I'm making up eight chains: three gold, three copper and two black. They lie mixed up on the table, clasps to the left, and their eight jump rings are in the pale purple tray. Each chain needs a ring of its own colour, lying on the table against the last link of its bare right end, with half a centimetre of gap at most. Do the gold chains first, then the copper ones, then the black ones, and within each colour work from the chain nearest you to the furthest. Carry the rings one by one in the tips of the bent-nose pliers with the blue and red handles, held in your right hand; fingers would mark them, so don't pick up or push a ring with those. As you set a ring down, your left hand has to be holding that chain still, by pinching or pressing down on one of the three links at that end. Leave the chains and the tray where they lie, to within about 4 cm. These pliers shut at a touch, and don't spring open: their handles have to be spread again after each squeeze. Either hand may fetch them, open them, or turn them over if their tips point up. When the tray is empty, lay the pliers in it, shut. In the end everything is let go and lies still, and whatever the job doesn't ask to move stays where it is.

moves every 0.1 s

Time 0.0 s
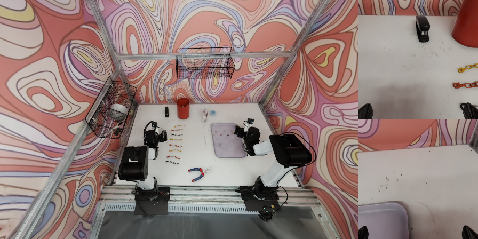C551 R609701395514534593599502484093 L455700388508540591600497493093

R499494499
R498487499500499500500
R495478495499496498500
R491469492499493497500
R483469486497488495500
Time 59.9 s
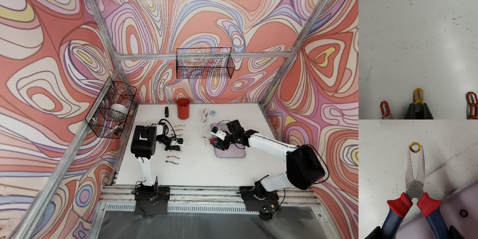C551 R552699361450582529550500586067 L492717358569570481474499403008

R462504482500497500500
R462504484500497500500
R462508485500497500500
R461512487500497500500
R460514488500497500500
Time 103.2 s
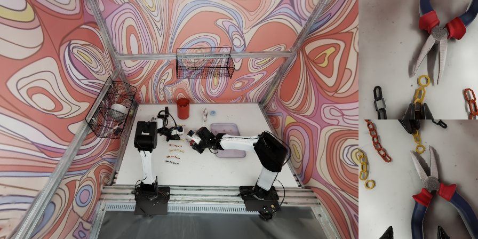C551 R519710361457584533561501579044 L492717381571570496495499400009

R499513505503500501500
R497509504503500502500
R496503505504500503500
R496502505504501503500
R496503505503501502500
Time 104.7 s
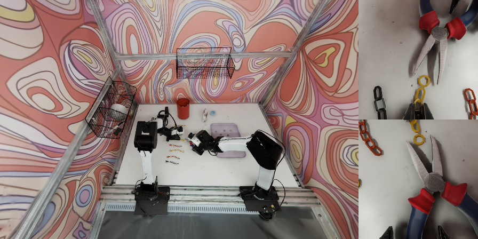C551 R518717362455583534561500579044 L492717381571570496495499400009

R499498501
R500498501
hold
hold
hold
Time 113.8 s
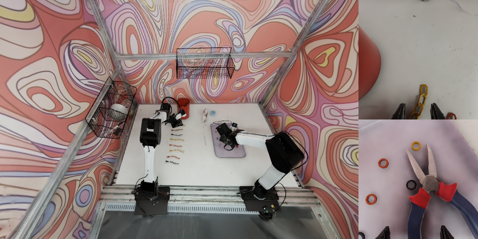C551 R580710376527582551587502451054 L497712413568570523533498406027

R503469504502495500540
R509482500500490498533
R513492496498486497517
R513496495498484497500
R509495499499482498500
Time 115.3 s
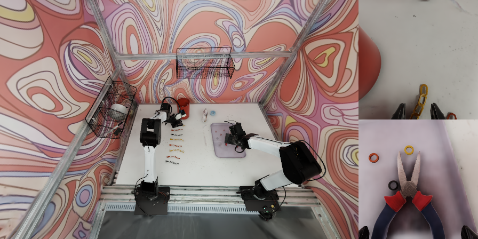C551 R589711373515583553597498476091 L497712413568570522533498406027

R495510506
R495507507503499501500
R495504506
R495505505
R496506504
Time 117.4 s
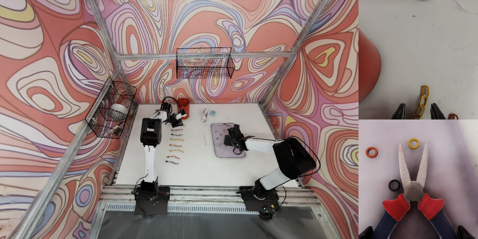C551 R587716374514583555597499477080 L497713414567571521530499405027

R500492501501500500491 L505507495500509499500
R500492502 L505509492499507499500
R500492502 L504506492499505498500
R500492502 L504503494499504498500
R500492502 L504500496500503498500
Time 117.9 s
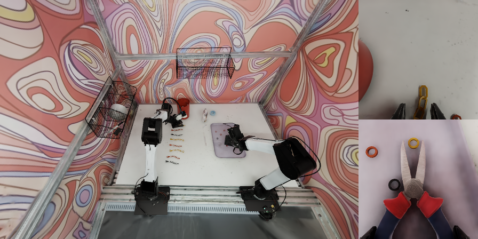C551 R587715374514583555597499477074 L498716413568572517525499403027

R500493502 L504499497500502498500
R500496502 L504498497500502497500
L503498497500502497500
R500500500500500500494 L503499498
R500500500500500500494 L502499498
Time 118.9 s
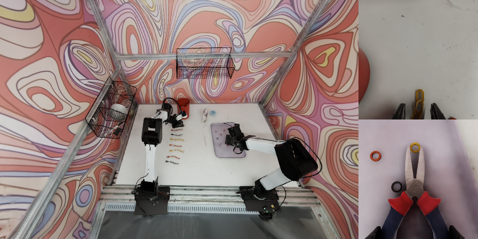C551 R587714374514582555597499477066 L499715413570570516523499403027

R500492500500500500494 L499506499
R500488500500500500504 L499506500
R500486501 L499505500
R499484503 L499505500
R499485504 L499504500
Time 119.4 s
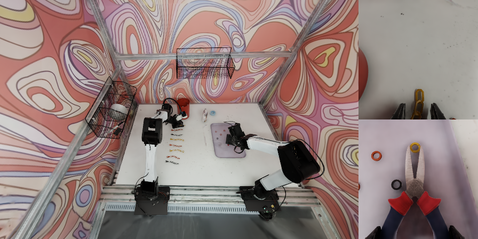C551 R588711373514583554597498477066 L499716413570570515523498403027

R499486504 L499503500
R499486504 L499503499
R499488504 L499503499
R499491504 L499503499
R499493504 L499503499
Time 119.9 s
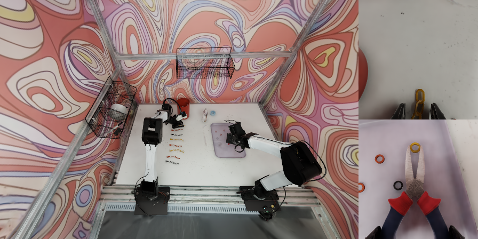C551 R588708373514583553597498477066 L499716413570570516523499403027

R499494504 L499502499
R498494505 L499502499
R498494505
R498494505
R499495504
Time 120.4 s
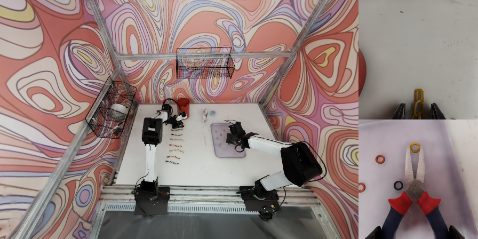C551 R587708373514583554597498477066 L499717413570570515523499403027

R499496504
R499498503
R499499503
R499499502
hold
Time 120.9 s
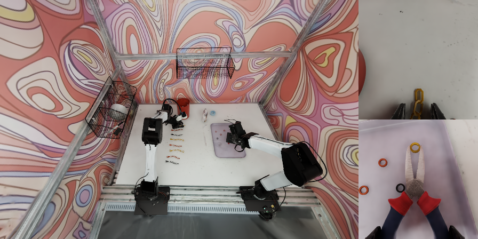C551 R587707374514582555597499477066 L499717413570570515523499403027

hold
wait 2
R499495501 L499500501500500501494
R498489501500498500500 L499500501500500501494
R492483503499494500500 L499500501
R488482502498491499500 L499500501
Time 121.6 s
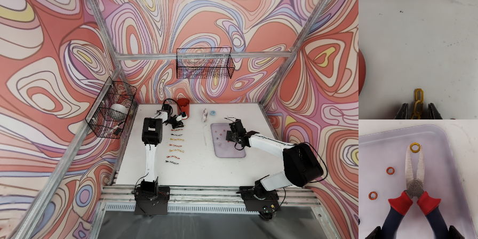C551 R586702377512581558598500479066 L499717413570570515523499403022

R479487504497485499500 L500500501
R472494505497480499500 L500500501
R467501506496476499500 L500499501
R464507508495474498500 L500498502
R462511510495473498500 L500498502
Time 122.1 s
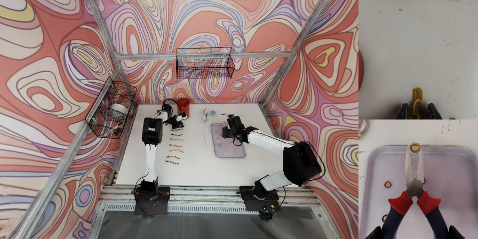C551 R576697382499581559600500502066 L499717412570570515523498403022

R460511511497472499500 L500498502
R459508513498472500500 L500498501501500500494
R458506514499472501500 L501499501500500500494
R457505515499471501500 L501499500500500500490
R457506514499471501500 L501499500500500499492
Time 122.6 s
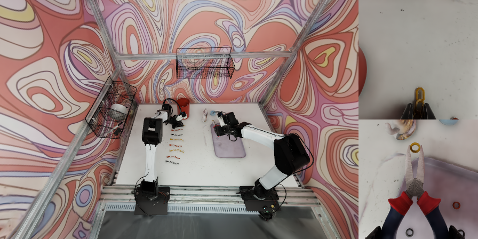C551 R562698388482581556594498533066 L498717413569570515523498403010

R457507512498471501500
R456508511498471501500
R457509509498470501500
R458511506497470501500
R459513504495470500500
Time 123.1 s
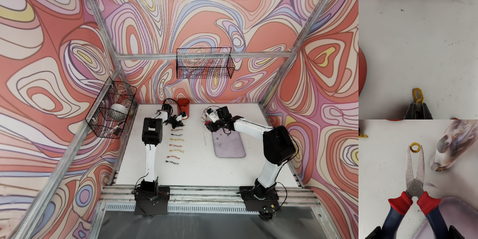C551 R548697397465579550579497561066 L498717413569570515523498403007

R459515503495470500500
R459520501494470500500
R461526499494471500500
R472525493493478500500
R477529490493481500500
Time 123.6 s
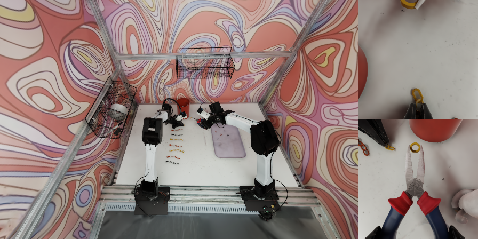C551 R535700403453580538558495581066 L498717413569570516523499403007

R481529488493484500500
R481528492494485501500
R484529491493488501500
R487527489493490501500
R490524488493492502500
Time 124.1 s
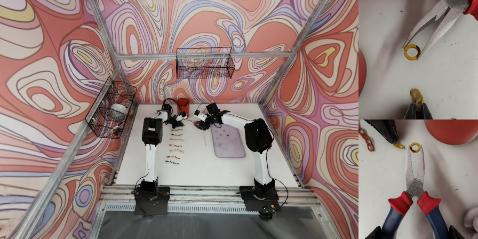C551 R531706405450581532548495587066 L499717413570570515523498403007

R490522488494493502500
R490521489494493502500
R491522490494494502500
R491522491494495503500
R492520491495495503500
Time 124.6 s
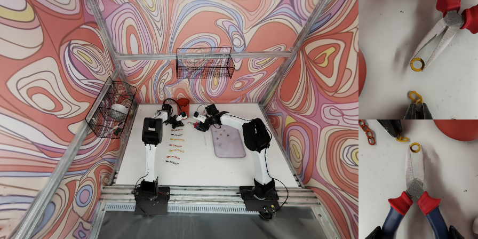C551 R530709404450581530545495589066 L499717413570570515523498403007

R492517491495496503500
R493515491495496503500
R493516490494496503500
R494516489494496502500
R494516489494496502500
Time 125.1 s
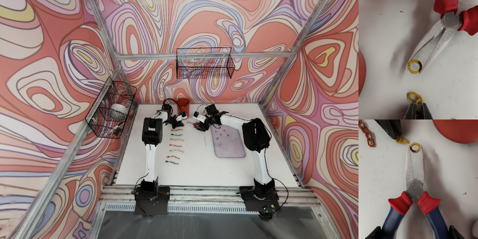C551 R530709404449581530545495589066 L499717413570570515523498403007

R494516489494497502500
R495514490494497502500
R497509492496498501500
R498504494497499501500
R500501496
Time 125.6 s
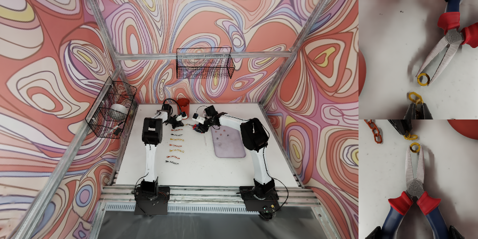C551 R528713403447581525542500591066 L499717413570570515523498403007

R501502497
R502502498
R502502498
R502502498
R502502499
hold
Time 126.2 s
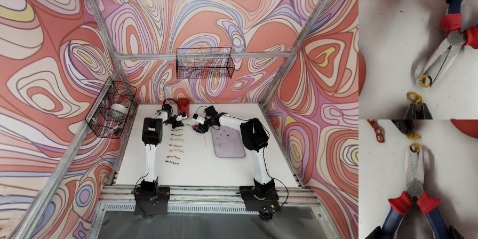C551 R528713402447581524542500591066 L499717413570570515523498403007

hold
hold
hold
hold
hold
L499500500500500501520
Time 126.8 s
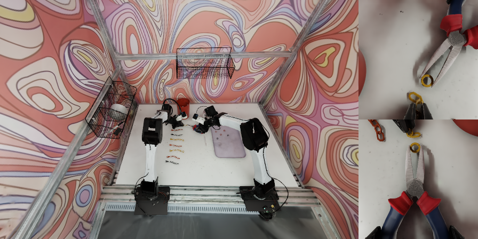C551 R528713402447581524542501591066 L499717413570570515523498403012

L499499500500500501520
L499499500500500501511
hold
L500489504503500500500
L500479506506500500500
L500469507508500499500
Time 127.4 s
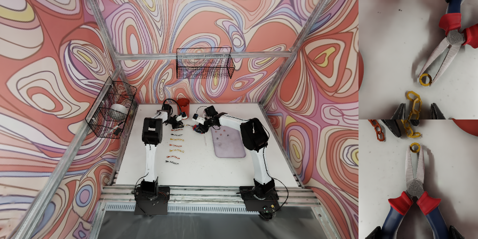C551 R528713402447581524542501591066 L499717412570570515523498403026

L501460508510500499500
L501459508510500499500
L500465507509500499500
L499474504505501500500
L497480502502501500500
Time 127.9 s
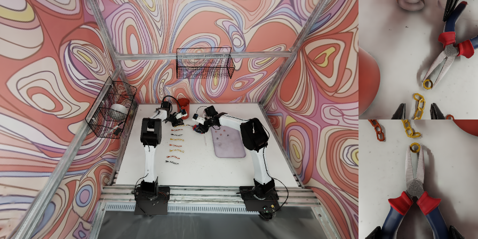C551 R528713402447581524542501591066 L499709413570569518523502403026

L494487500499502500500
L492492501499503501500
L493495501499503500500
L493503501
L493510501
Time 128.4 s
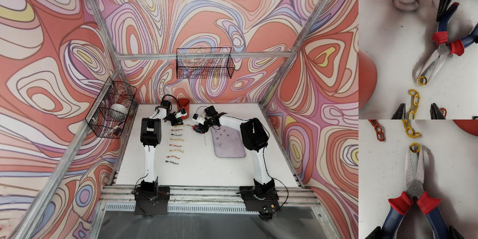C551 R528713402447581524542501591066 L498707412570570515521500402026

L495512502499502499500
L496511502
L497510502
L497507503
L497507504
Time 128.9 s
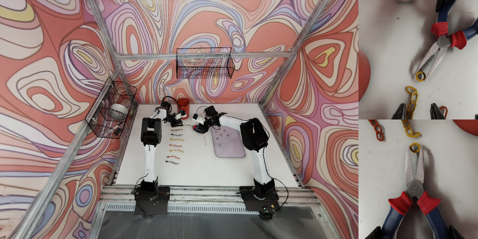C551 R528713402447581524542501591066 L497711411569571513520498402026

L497507504
L497507503
L497506503
L497505503
L497504503
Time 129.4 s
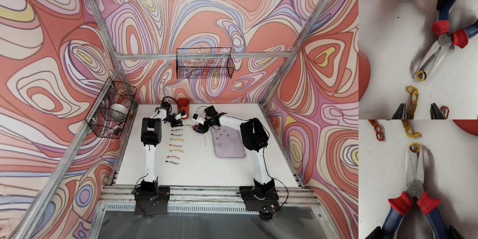C551 R528713402447581524542501591066 L497712412569571513519499402026

L497504503
L498503502
hold
hold
L502499500
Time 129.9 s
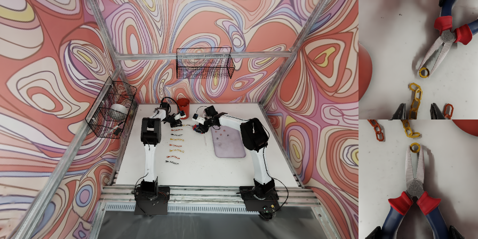C551 R528713402447581524542501591066 L496713412570570513519499402026

hold
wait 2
L503504501499500501500
L505506502
L505506502
L503504504
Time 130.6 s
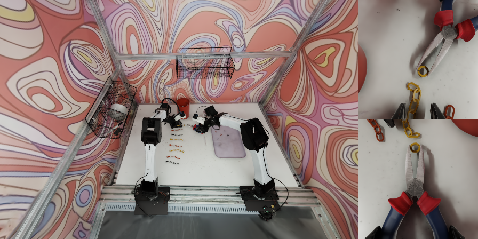C551 R528713402447581524542501591066 L496715412570570512519497402026

L503501505
L503500504
L503500503
L503499503
L503499502
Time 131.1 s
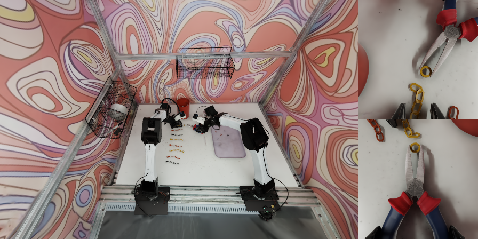C551 R528713402447581524542501591066 L496716413571570513519498402026

L503500502
L503499502
L502499502
L501498502
L500498503
L499499502
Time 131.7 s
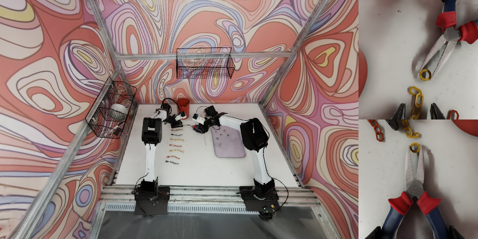C551 R528713402447581524542501591066 L497716413571570512519498402026

L499501501
L499503500
L499504500
L500505499
L500505499
